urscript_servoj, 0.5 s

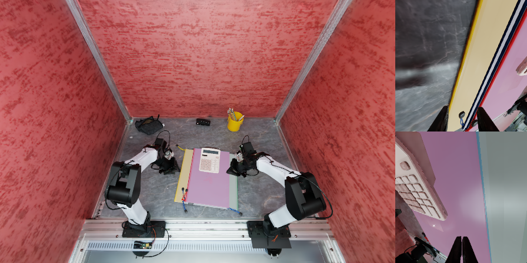R joints 17 90 52 -35 -30 41, 275 -133 66, 9 54 -84, -31 -78 -54, 0. L joints -9 99 60 -48 32 -18, 282 168 55, -4 -52 -85, 15 -85 51, 31. Camera -110 50 921, 62 -1 -78, 0 -100 1
servoj([0.3034, 1.5772, 0.9117, -0.6116, -0.5290, 0.7186]) # right
rq_move(255) # right
servoj([-0.1604, 1.7269, 1.0499, -0.8343, 0.5504, -0.3202]) # left
rq_move(169) # left

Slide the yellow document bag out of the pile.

servoj([0.4786, 1.6770, 1.0972, -0.8133, -0.1777, 0.9402]) # right
servoj([0.0069, 1.9144, 1.0179, -0.7965, 0.8835, 0.1047]) # left
rq_move(160) # left
